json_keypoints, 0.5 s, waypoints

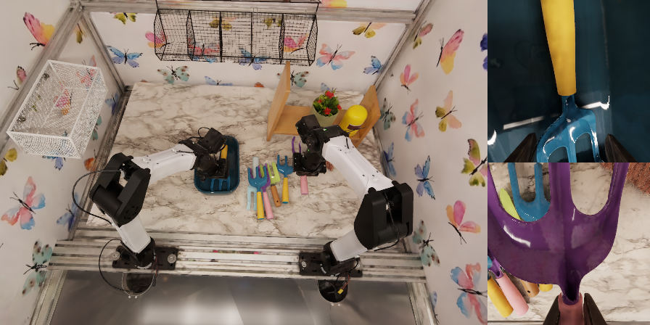R 276 -213 120, 8 1 -100, -2 -100 -1, 20. L 297 81 45, 19 -26 -95, -12 -96 24, 63. Camera -126 -6 914, 48 0 -88, 3 -100 2
{"right": {"points": [266.9, -213.7, 239.4, 276.4, -192.8, 119.9, 275.7, -232.8, 119.6]}, "left": {"points": [274.5, 111.5, 158.9, 291.9, 40.3, 55.1, 301.6, 120.8, 35.1]}}

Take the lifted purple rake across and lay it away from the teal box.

{"right": {"points": [280.6, -161.3, 237.4, 289.0, -144.7, 117.6, 286.3, -178.2, 117.5]}, "left": {"points": [257.1, 103.9, 220.5, 285.7, 30.2, 120.9, 295.4, 111.0, 99.4]}}
